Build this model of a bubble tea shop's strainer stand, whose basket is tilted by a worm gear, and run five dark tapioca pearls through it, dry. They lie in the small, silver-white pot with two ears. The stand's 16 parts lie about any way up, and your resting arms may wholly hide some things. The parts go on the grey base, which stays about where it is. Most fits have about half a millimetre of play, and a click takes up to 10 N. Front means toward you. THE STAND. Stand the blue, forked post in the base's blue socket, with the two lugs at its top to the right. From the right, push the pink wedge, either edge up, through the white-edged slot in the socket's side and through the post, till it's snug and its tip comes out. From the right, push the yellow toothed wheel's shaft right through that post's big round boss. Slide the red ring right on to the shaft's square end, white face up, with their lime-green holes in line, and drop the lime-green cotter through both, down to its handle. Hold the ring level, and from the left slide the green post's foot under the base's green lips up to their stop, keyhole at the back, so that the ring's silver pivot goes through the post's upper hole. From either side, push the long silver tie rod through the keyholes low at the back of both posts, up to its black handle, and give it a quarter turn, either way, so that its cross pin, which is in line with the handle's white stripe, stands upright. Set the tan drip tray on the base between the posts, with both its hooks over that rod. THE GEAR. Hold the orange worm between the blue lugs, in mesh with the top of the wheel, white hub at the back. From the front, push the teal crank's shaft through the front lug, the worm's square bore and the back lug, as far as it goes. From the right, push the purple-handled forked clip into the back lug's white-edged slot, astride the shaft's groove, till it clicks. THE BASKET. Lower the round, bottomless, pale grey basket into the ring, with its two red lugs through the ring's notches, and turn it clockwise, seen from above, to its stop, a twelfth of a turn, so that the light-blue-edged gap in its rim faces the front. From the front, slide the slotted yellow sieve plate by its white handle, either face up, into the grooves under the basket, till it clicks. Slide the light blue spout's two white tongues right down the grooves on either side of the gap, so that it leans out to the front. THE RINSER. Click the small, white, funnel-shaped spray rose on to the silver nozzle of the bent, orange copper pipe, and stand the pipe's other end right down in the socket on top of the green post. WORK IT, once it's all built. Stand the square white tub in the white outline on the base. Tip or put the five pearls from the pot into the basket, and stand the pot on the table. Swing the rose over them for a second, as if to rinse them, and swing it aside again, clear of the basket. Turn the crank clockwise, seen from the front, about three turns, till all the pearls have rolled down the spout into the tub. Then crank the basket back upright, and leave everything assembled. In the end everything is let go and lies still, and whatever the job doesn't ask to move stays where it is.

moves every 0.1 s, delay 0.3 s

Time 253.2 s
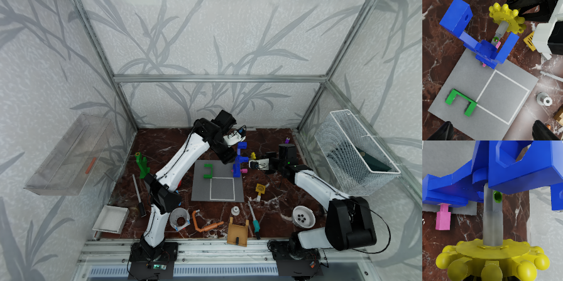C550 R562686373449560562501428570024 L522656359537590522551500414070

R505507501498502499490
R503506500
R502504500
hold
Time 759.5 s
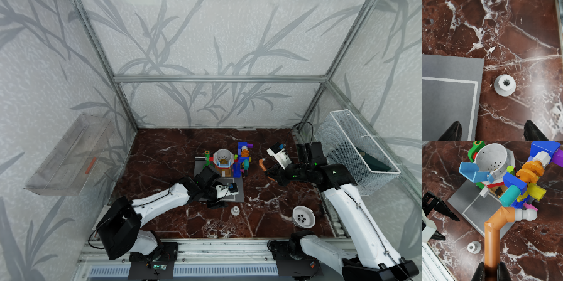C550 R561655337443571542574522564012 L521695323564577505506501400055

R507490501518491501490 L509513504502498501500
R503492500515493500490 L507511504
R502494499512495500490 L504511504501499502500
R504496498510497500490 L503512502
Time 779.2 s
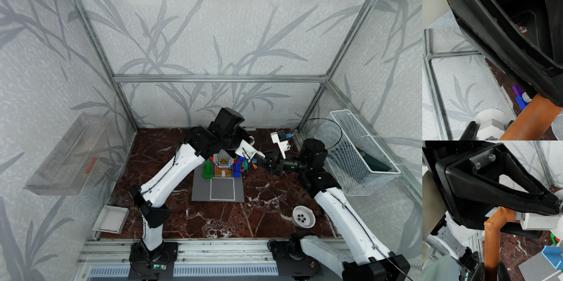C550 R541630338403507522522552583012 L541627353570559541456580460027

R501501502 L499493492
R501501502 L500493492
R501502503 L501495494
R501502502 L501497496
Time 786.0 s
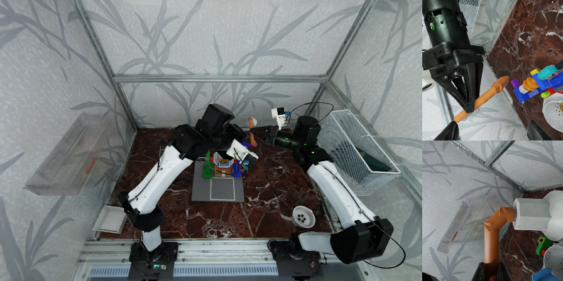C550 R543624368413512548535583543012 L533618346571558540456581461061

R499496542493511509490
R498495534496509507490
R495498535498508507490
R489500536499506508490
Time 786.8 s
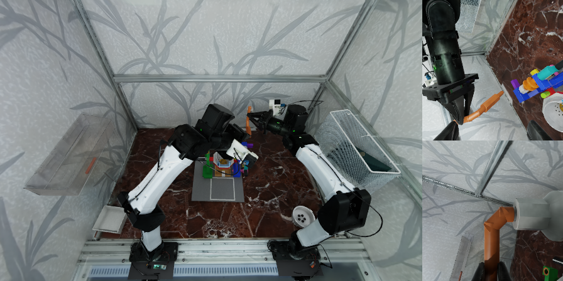C550 R543625390422511561529593521012 L533618346571558540456581460061

R476505521508501505490
R473506519510500505490
R474504516511500505490
R471510514510499505490
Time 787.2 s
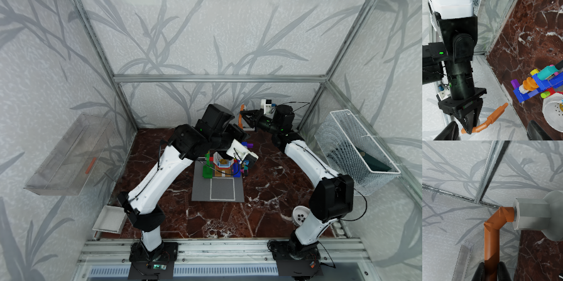C550 R536631400423507563525595520012 L533618346571558540456581460061

R469512512510500506490
R469514510510500506490
R466520506507500506490
R465524503503501506490
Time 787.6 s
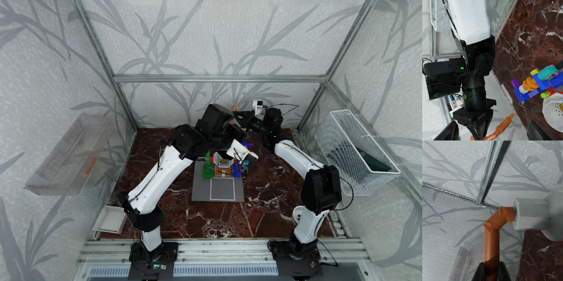C550 R528636406422500562521594526012 L533618346571558540456581460061

R470523501501501506490
R470522496497502507490
R470523493493503507490
R473523490488505506490
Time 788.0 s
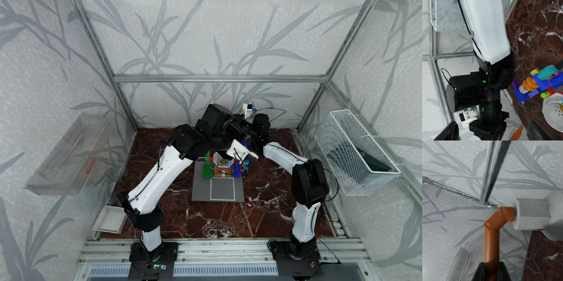C550 R517641408421493561516594531012 L533618346571558540456581460061

R475523488483506505490
R482514484479509505490
R489504479476511506490
R493491471480511506490
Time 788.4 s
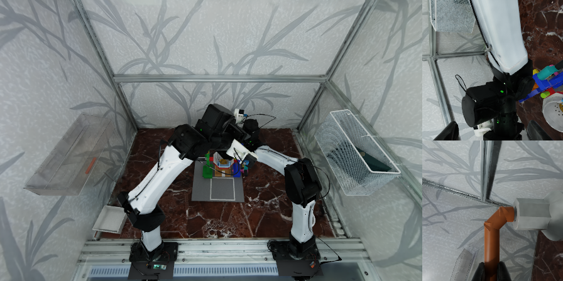C550 R507646405422492562510596524012 L533618346571558540456581460061

R496476464485509508490
R499476471493506507490
R501487480498504506490
R503505491498503503490
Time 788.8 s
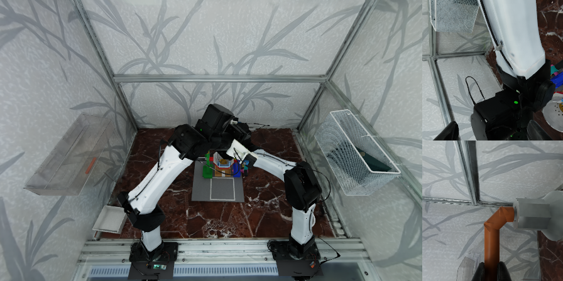C550 R501649400426503567508600505012 L533618346571558540456581460061

R503516495
R503513495499501500490
R502509495
R501508495
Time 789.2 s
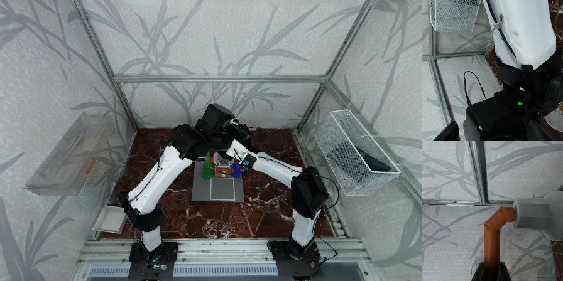C550 R500643393429501570501600499012 L533618346571558540456581460061

R500508495501500500490
R500509495
R500508496
R500507496
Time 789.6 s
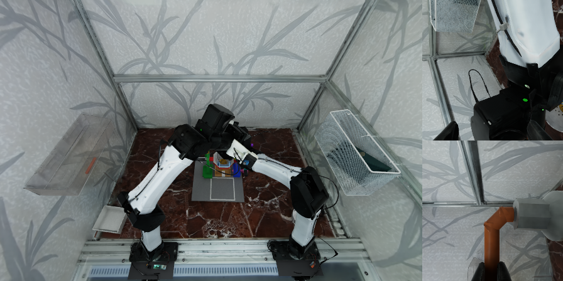C550 R500646393429502570502600498012 L533618346571558540456581460061

R500506496
R500506496
R500506496
R500506496
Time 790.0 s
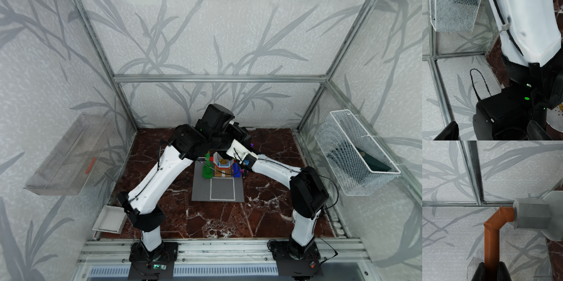C550 R500647392429502570501600499012 L533618346571558540456581460061

R499504497
R499500498
R499498498
R499498498
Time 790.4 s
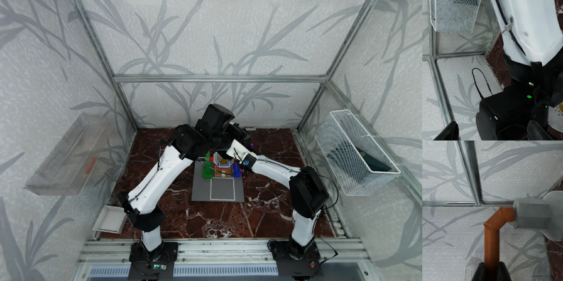C550 R500649392429503570502600498012 L533618346571558540456581460061

hold
hold
hold
hold
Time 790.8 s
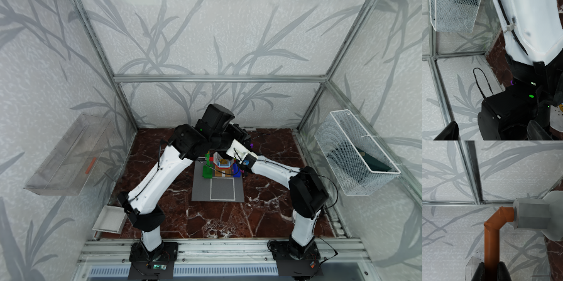C550 R500649391429502570501600499012 L533618346571558540456581460061

hold
R502497500501498499490
R504495499501497499490
R504497499501497499490
R502498499
R503498499
R503497500
R503497500
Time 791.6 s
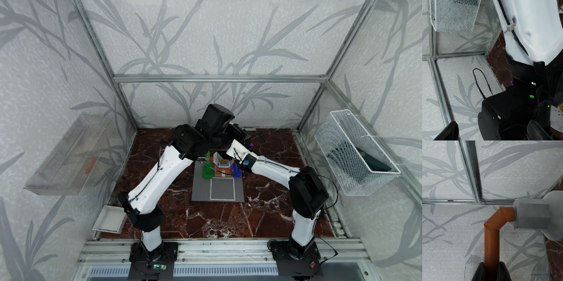C550 R500649391428502570502600499012 L533618346571558540456581460061

R503497500
R503497500
R503497500
R502497499
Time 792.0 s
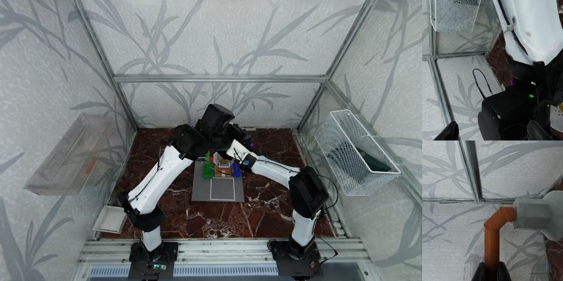C550 R500649391428502569502600499012 L533618346571558540456581460061

R501497499
R500498499
hold
hold
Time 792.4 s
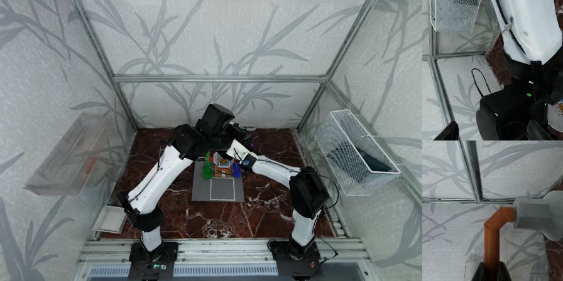C550 R500648391427502569502600500012 L533618346571558540456581460061

hold
hold
hold
hold
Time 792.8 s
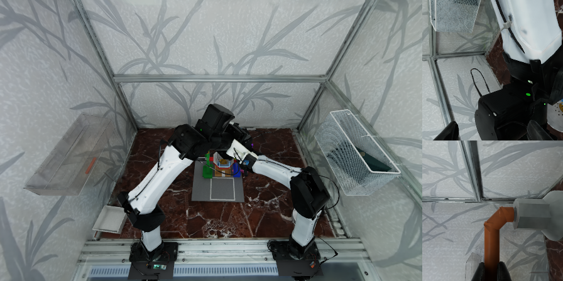C550 R500648391427502568502600500012 L533618346571558540456581460061

R500500500
R500501500
hold
R500502500
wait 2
R500502500
R500503500
R500504500
R500504500
R500503501
R500503501
R500503501
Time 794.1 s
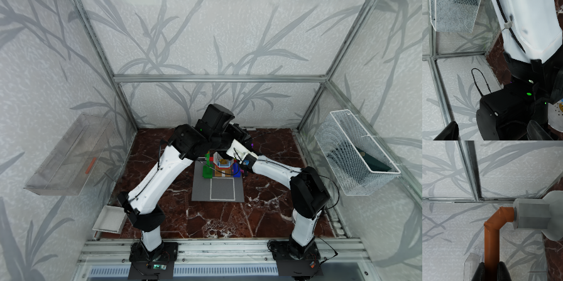C550 R500649391427503568503600499012 L533618346571558540456581460061

R500503501
R499503501
R499503501
R499503501
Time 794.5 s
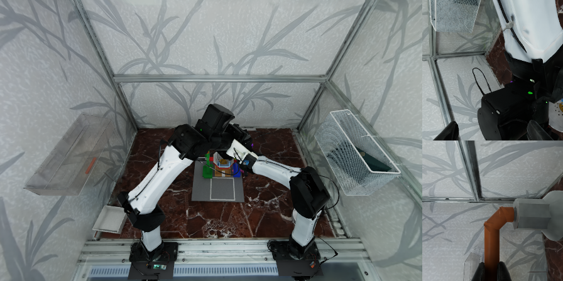C550 R501649391427502568502600500012 L533618346571558540456581460061

R499503501
R499503501
R499503501
R499504501
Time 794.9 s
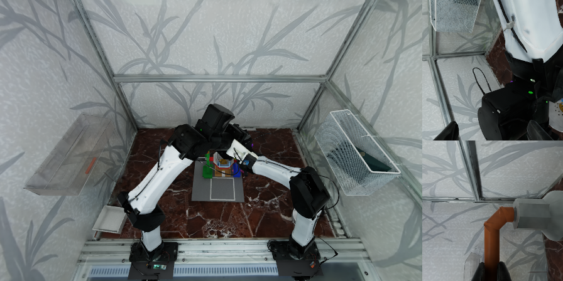C550 R501649391427502568502600500012 L533618346571558540456581460061

R499504501
R499504501
R499504501
R499504501
R499504501
R499504501
R500502501
hold
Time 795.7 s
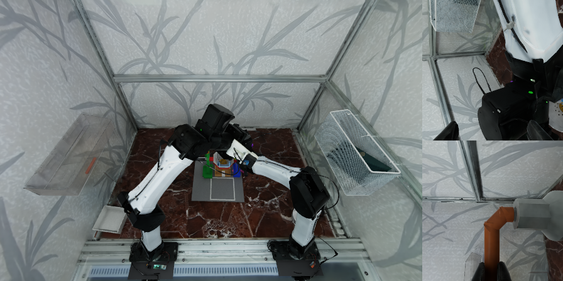C550 R501649391427501568502600500012 L533618346571558540456581460061

hold
R500504500
R500505500501500501490
R500508500
R500510500
R499508500
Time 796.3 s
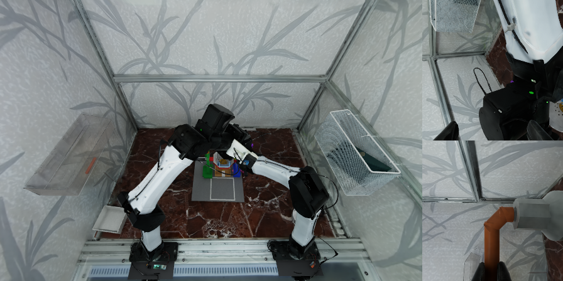C550 R500650391427501568502600500012 L533618346571558540456581460061

R499506500
R500503499
R500502499
R500505499
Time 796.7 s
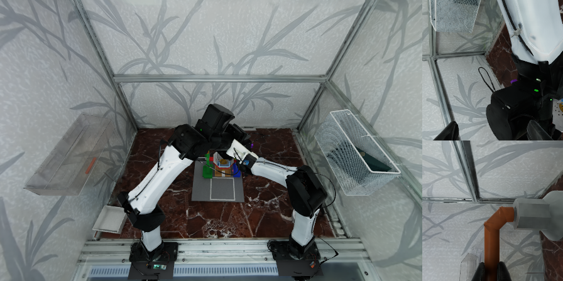C550 R501654391427502569502600500012 L533618346571558540456581460061

R499506499
R499506499
R499506500499500500490
R500506499
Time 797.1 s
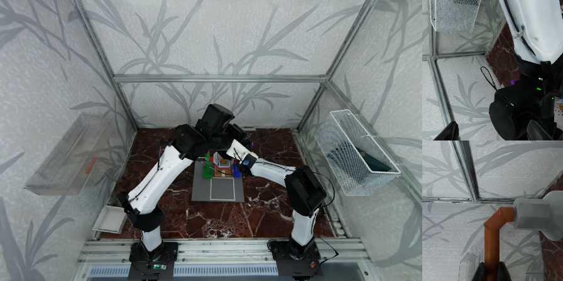C550 R501655391427501569502600501012 L533618346571558540456581460061

R500505499
R500505499
R499503499
R499502499
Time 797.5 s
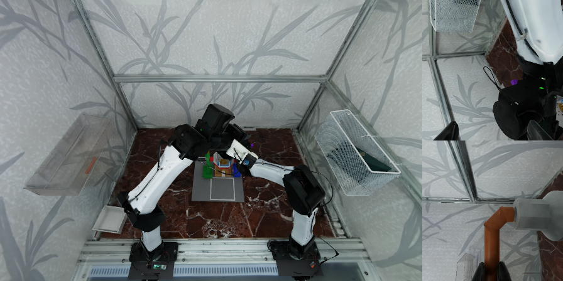C550 R501657391427501569502600500012 L533618346571558540456581460061

R500502499
R500502499
R500502499
R499502499
R500502500
hold
